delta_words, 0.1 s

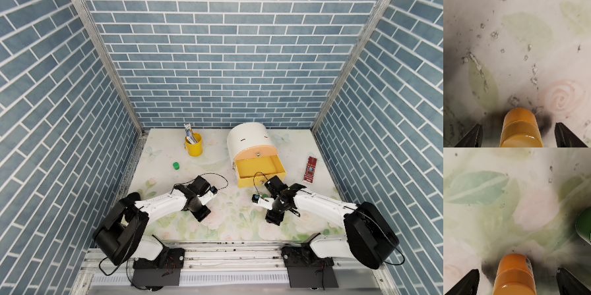R 240 857 308, -12 99 5, 39 0 92, 70. L -91 858 325, 17 97 15, 66 0 -76, 67. Camera 881, 1 77 64, 100 -1 0

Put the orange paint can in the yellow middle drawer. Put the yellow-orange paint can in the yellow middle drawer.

R right 0 tipaway 0 close 40 L right 0 close 40
